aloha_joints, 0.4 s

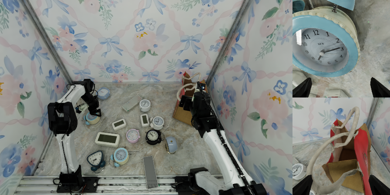R joints 7 62 57 -23 14 12, 360 -300 279, 88 -12 -45, -18 -98 -8, 92. L joints 1 129 110 -71 13 -112, 437 277 56, -1 -22 -98, 92 37 -9, 92. Camera -115 -43 877, 63 -1 -78, -1 -100 1
[0.020, 2.252, 1.926, -1.246, 0.220, -1.949, 1.00, 0.131, 1.079, 1.002, -0.398, 0.236, 0.211, 1.00]

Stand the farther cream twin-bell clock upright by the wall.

[0.209, 1.881, 1.453, -0.985, 0.338, -1.982, 1.00, 0.131, 1.079, 1.002, -0.398, 0.236, 0.211, 1.00]
